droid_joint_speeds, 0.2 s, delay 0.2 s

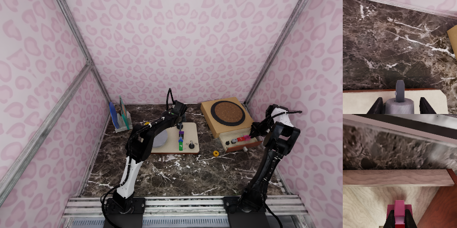R joints -30 140 123 -85 -14 47, 389 -477 49, -7 32 -94, -98 -21 0, 11. L joints -33 130 105 -24 -10 -34, 514 3 103, 63 -22 -75, -1 -96 27, 43. Camera -115 61 888, 65 0 -76, -1 -100 -1

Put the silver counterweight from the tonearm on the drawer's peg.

[0.01, -0.01, -0.01, 0.01, 0.00, 0.01, 0.92, 0.01, 0.00, -0.01, 0.01, 0.02, 0.03, 0.60]
